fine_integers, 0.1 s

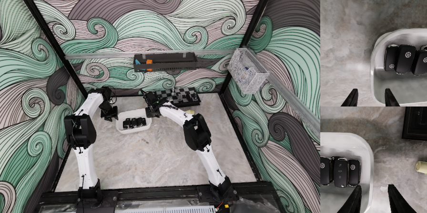R 474 25 100, 47 21 -86, 23 -97 -11, 37. L 438 275 101, 0 -10 -99, 18 -98 10, 36. Camera -108 -21 856, 65 -1 -76, -4 -100 -2
47386,2542,9993,-28619,-2870,-7631,3678,43762,27459,10103,30267,2759,-139,3643

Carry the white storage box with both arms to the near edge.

46564,2844,9826,-28943,-2843,-7389,3618,43738,27458,10106,30267,2759,-140,3630
